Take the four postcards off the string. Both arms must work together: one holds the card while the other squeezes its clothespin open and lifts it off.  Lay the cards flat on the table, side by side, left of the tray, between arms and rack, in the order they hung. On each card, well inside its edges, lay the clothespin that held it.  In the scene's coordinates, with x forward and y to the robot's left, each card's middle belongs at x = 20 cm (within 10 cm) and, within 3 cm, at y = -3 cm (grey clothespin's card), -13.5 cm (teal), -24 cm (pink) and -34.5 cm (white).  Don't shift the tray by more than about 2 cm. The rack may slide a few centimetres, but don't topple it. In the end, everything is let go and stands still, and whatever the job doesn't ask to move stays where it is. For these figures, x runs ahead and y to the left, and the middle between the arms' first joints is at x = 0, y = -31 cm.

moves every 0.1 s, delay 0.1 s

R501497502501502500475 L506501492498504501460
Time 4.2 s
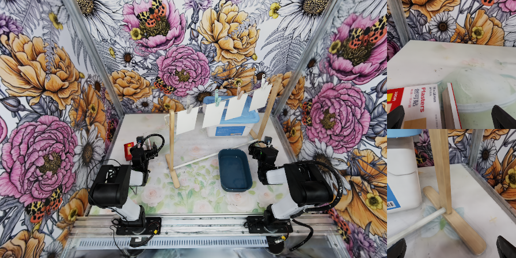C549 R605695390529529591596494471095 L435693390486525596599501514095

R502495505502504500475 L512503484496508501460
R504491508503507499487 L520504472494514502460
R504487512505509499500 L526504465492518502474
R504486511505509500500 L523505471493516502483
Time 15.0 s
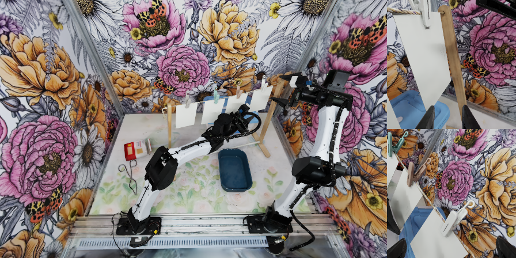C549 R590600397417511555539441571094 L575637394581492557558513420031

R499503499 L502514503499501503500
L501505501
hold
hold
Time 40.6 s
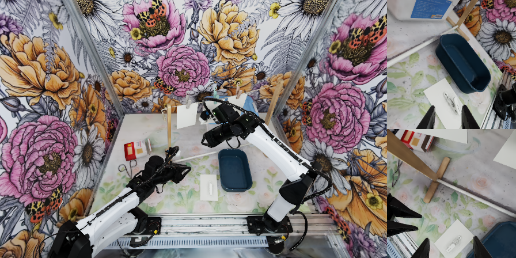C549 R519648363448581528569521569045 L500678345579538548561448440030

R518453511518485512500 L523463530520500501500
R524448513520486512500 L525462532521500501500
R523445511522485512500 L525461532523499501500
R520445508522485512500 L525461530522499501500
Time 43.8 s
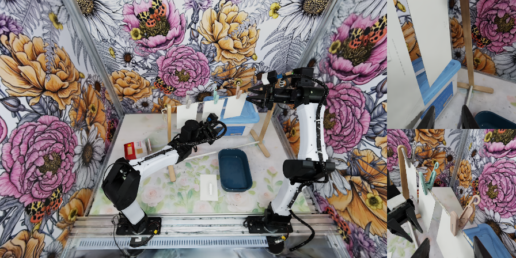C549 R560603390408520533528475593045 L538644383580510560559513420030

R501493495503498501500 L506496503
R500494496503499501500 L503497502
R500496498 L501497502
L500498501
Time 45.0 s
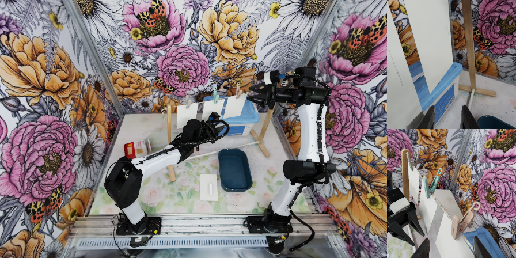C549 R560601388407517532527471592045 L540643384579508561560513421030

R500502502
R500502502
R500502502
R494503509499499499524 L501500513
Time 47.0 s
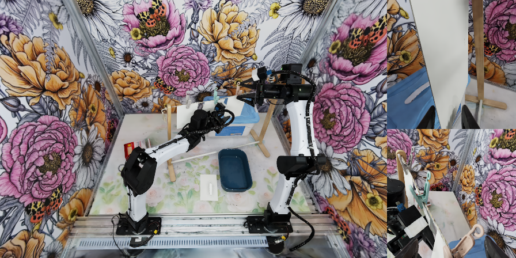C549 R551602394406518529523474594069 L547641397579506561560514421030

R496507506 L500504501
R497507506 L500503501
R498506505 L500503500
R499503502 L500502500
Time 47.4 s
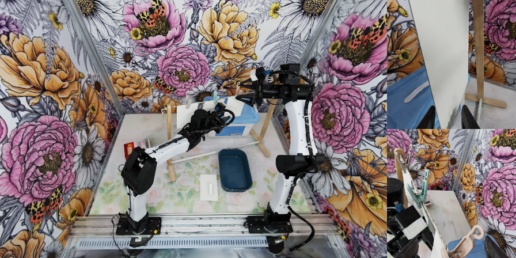C549 R550604396406520528523475594069 L547642398579508561559513421030

hold
R500499498
R500499498
R500499498
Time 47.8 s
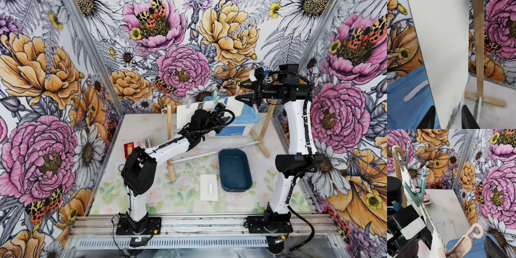C549 R550604396406520528523474594069 L547643398579509560559513421030

R500499498
R500498498
R500496498
R500496497
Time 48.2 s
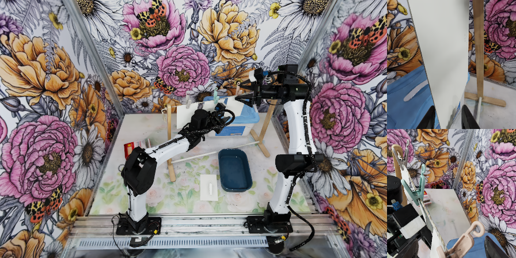C549 R550605396406521528523475594069 L547643397579509560559513420030

R500496497
R500496498 L499499500500500500470
R500496498 L500499500500500500470
R500496498 L500499500500500500488
R500496498
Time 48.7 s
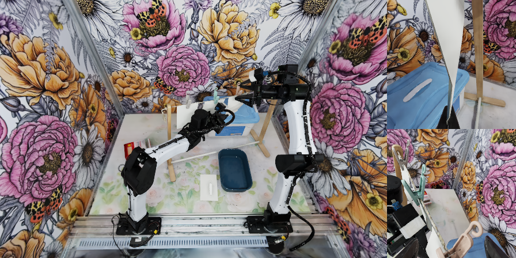C549 R550605396406521528523475594069 L547642397580509560559513420001

R500496498
R500496498
R500497498
R500498499
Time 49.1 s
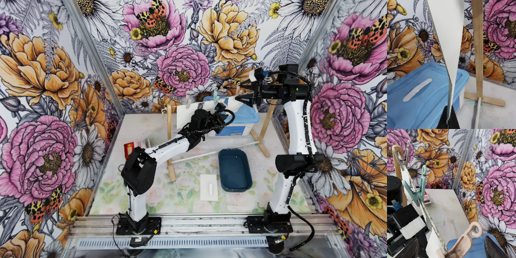C549 R550604396406520528523474594069 L547642397580509560559513420001

hold
hold
hold
hold
R500501501500500501460
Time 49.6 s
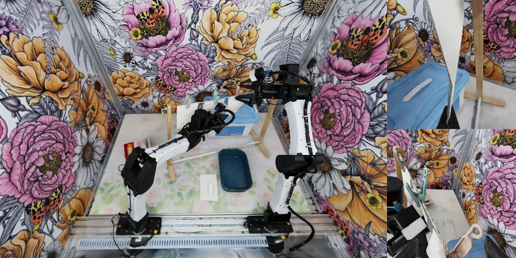C549 R550604395406520529523474594069 L547642397580509560559513420001

R500501501500500501460
R500502501499500501461
R500502500497500500481
R500504501497500500488
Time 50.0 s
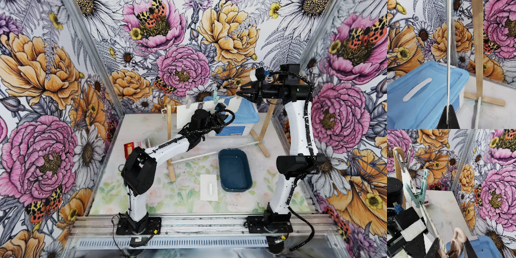C549 R550602395406519529523472593020 L547643397580509560559513420001

R501505503497501500492
R500509505496501500492
R500508504497501500492
R501504502
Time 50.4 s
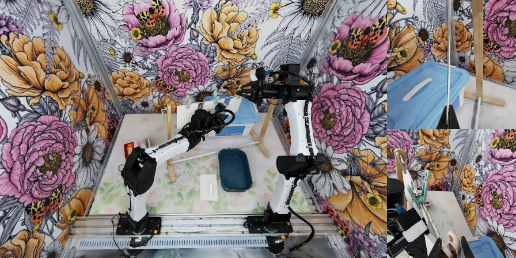C549 R550603395406518528522473594020 L547643397580509560559513420001

R501504503
R501504502 L500502500
R501504502 L500505500
R500503505499508501490 L500512500
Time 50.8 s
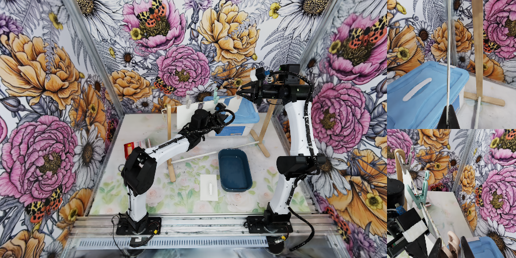C549 R550603395406518528523473594020 L547643397580509560559513420001

R500503508500514503490 L500518500
R500493507500519504490 L499523500
R500486510499521505490 L499528500
R501482510498517505490 L499524500
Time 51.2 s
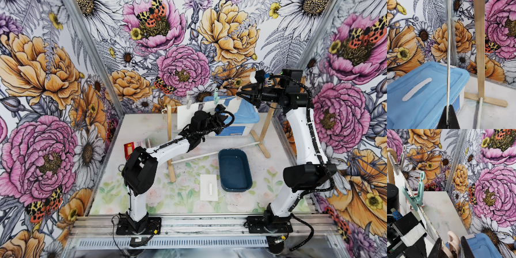C549 R550603394410516540535474590020 L547646397580508560559513420001

R503478506502512504490 L500518499
R504475502504508502490 L499512499
R503473496506505502490 L499510499
R502471492507503501490 L499511499
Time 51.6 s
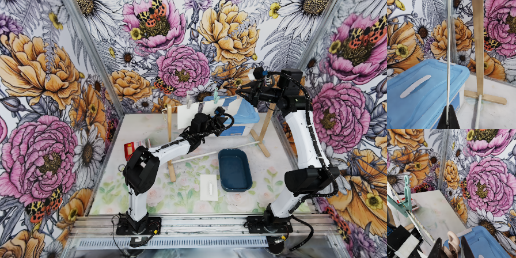C549 R550602397415517549546480586020 L547647398580507560559513420001

R501471490508502501490 L499513499
R500470489508502501490 L499514498
R500471488508501501490 L499515499
R499472488508500501490 L499513499
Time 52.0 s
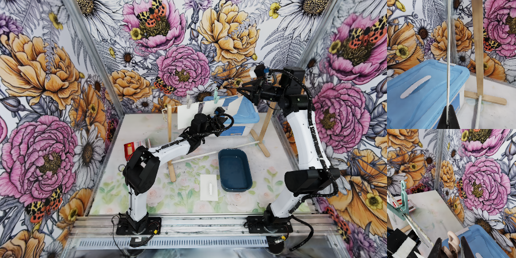C549 R551600397417517552549480585020 L547649397580508560559513420001

R499473488508500501490 L500506500
R499476488508499501490 L500502499
R498478489507499501490
R498478489508499501490
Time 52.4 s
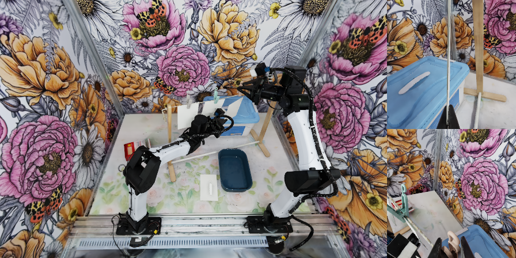C549 R551599397417517553550480584020 L547651397580509560559513420001

R498478489508498501490
R499479490508498501490
R499482492507499501490
R499490496504499500490
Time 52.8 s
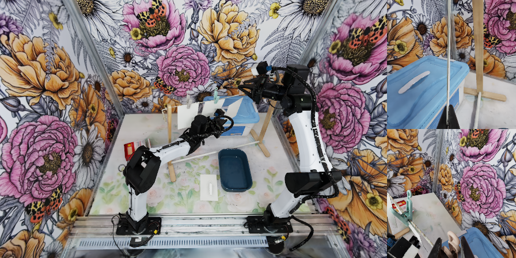C549 R551594394417514554550476583020 L547651397580509560559513420001

R499497499
R499502502
R499506504
R499507504
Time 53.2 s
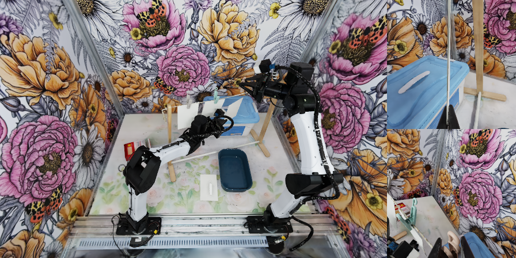C549 R551591393416512554549473583020 L547651397580509560559513420001

R499507505
R499507504
R500507504
R500505503
R500504502
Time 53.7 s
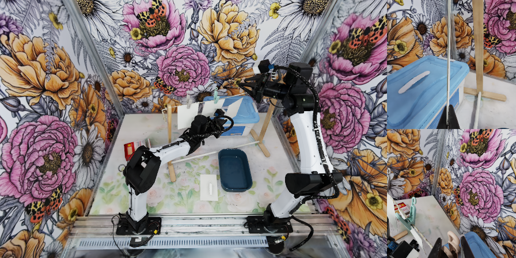C549 R551592393416513553549474583020 L547651397580509560559513420001

R500502501
hold
hold
hold
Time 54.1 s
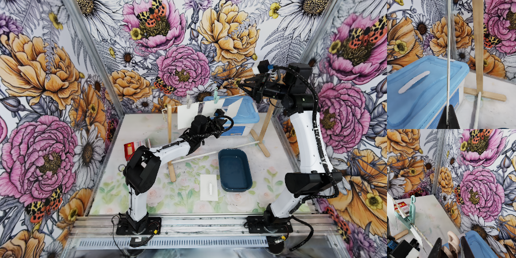C549 R551593394416513553549475583020 L547651397580509560559513420001

hold
R505499486 L499505488498500500500
R509499473 L499511476496500500500
R504508463495503499490 L496517465490501499500
R498511457492505498490 L495509460488501497500
R495513462491507498490 L493497466489500494500
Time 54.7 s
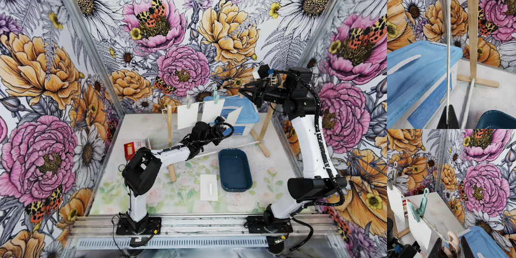C549 R551596386417517553550478584020 L547663388580519557557507418001

R490524473486509496490 L487497469486500494500
R487536485481512495490 L483505470482500495500
R491534494482512496490 L485506475484500496500
R493539495481514494490 L482508473482501497500
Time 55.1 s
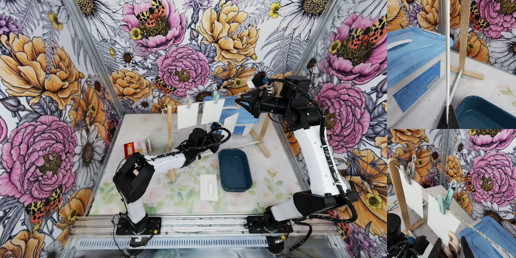C549 R544603378420528554552486584020 L542666380580523555558493419001

R494537493481516493490 L479509470480502496500
R495529491485513494490 L481507472482502497500
R495531489484514494490 L479506471481503496500
R497534489483515494490 L476507472480502496500
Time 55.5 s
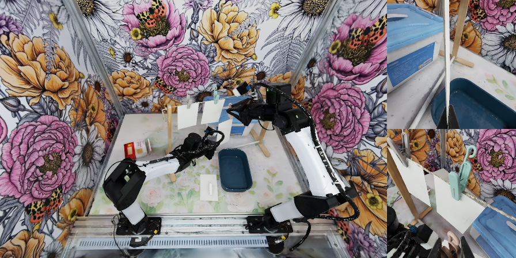C549 R539614376428543554558495581020 L537669372581530550557479420001

R498530490485514495490 L476509475482502497500
R495532489484514494490 L475509474480502498500
R495533490484516494490 L475510472479502497500
R495530491486514495490 L478510474481502498500
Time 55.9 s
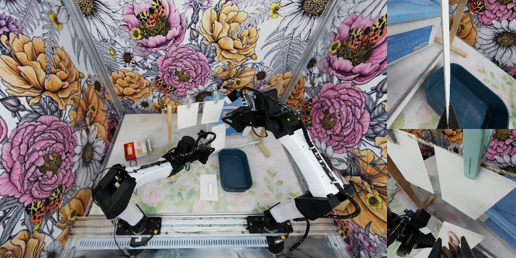C549 R535623371436556553565503576020 L529673364582537544556464425001

R494537492484515494490 L477512472480502498500
R494541494483516493490 L478512471479503498500
R493538494484515494490 L479512473481502498500
R492541493483515493490 L479512473480502498500
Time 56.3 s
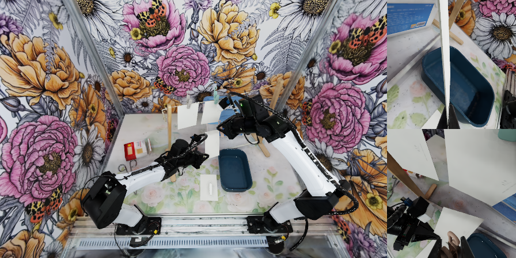C549 R530633367445568549572509569020 L522678357583542536555451433001

R493541492483516493490 L480513471479502498500
R494537492485515493490 L482513473480502498500
R493539490485516493490 L481513472480502498500
R493541489485517492490 L481514471479502498500
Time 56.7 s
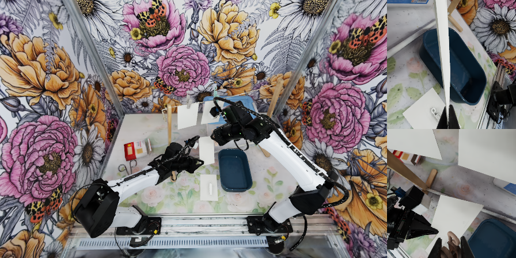C549 R525644363454578543579513560020 L516682350584547528554439442001

R493539489486516493490 L482512472480502498500
R492541488485516492490 L482512472479502498500
R493541488485517492490 L483513471479502498500
R493539487486516492490 L483513472479502498500
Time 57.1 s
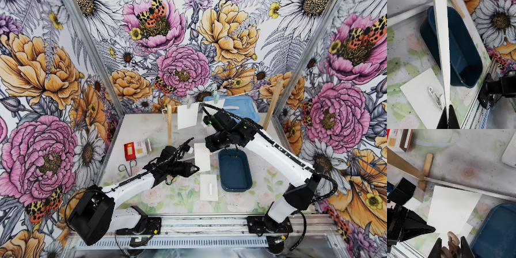C549 R520656359465587535586515549020 L510686344584550520553429454001

R492538486487516492490 L483514471479502498500
R491538485487516492490 L483514471479501497500
R492536485487516492490 L483513471479501497500
R491537485487516491490 L484513470479501497500
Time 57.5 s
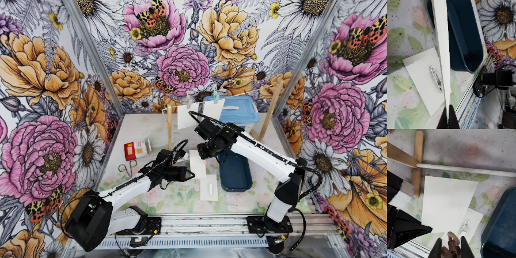C549 R514668353476594524592514538020 L505692337585552512552421468001

R491536485488517492490 L484512471479502497500
R490533485489516492490 L485512471479502497500
R490533483489516492490 L486514470479501497500
R489533482488516492490 L487515469479501497500
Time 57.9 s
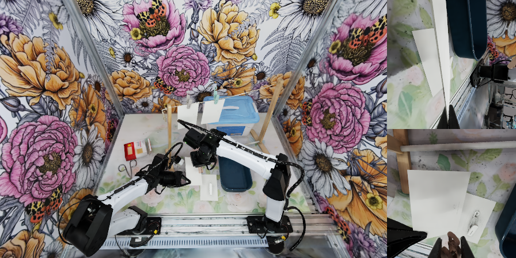C549 R510681348487598515596509525020 L500697331585552504552416482001

R490532482488515493490 L488515471480501497500
R495522486491512495490 L492509478484501497500
R497517488492511495490 L497509482487501497500
R498513489493510496490 L500510485489501497500
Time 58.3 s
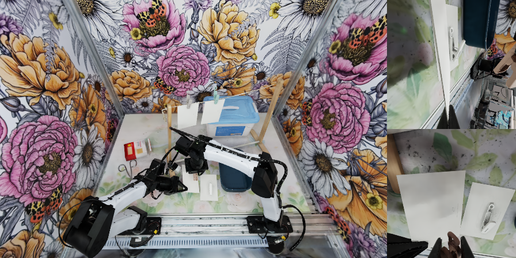C549 R506690343493600506599506515020 L497702325586551498551414494001

R497515489493509495490 L500512487490501497500
R499516488494508495490 L501509490492501497500
R501513490495507495490 L503505492495501496500
R502509492496506495490 L503502494496501496500
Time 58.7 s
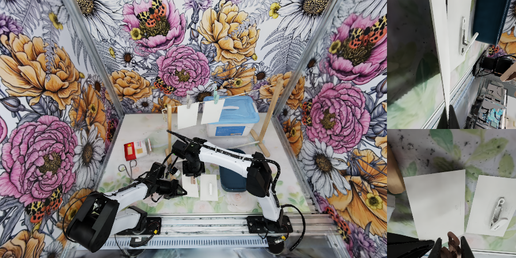C549 R503694341496600501600504509020 L497707323586551495551414501001

R502508494496506496490 L503502494496501497500
R502509494496505496490 L502501495496501497500
R503509493496505495490 L502502493495501497500
R503508493496505495490 L502503492495502497500
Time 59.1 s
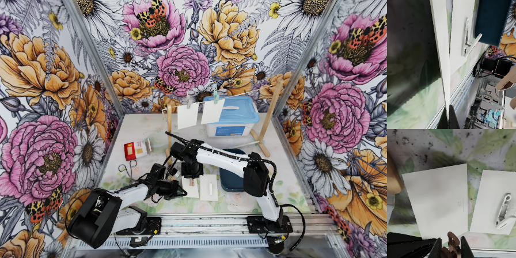C549 R502697339497600498600503505020 L497709322587550495550413502001

R504506495497504496490 L502501493495502498500
R505503496498503496490 L502498494496502498500
R507501497499503496490 L502497494497502498500
R507501498499503496490 L502497494497502498500
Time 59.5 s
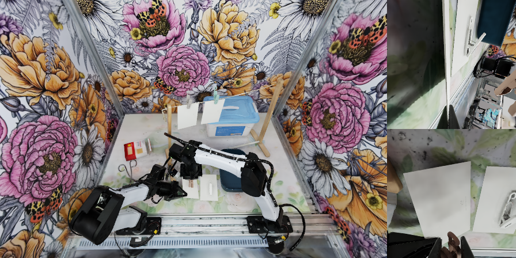C549 R501698339498600497600502504020 L497710322587549495550413503001

R507501498499502496490 L502497494497502498500
R507501498499502496490 L501497494497502498500
R506501498499502497490 L501498494497502498500
R505501499 L501498495497501499500
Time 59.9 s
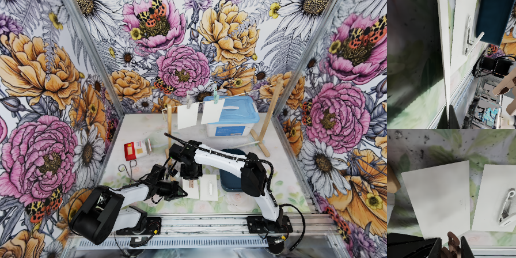C549 R502698338499600496600501502020 L497709322587548494548413503001

R503501500 L500500496
R502501501 L500500497
hold
hold
